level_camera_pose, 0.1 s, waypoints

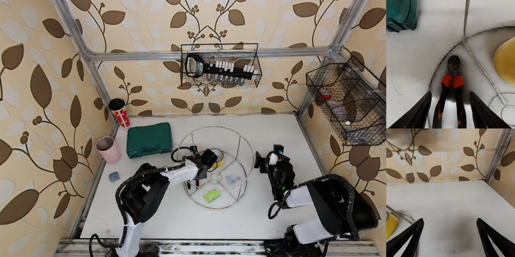R 313 762 496, 4 23 97, 100 4 -5, 93. L -39 847 464, -19 85 49, 98 14 13, 63. Camera 879, -3 75 66, 100 4 0
R578691374504523597600504495093 L490712366481585549598514513063

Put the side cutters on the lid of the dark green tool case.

L490715366480586548598516512062
